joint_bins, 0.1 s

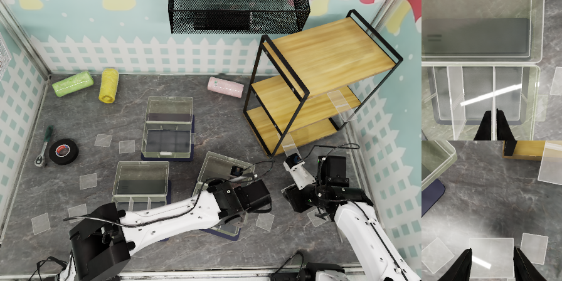R joints -5 69 36 -36 -13 -28, 251 -288 66, 38 19 -91, 44 -90 -1, 47. L joints -68 118 94 -55 -11 -47, 199 -82 71, 25 -8 -96, -31 -95 -1, 7. Camera -5 -3 863, 47 -5 -88, -2 -100 4

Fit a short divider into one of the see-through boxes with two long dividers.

128 128 128 128 128 128 114 128 128 128 129 128 128 0
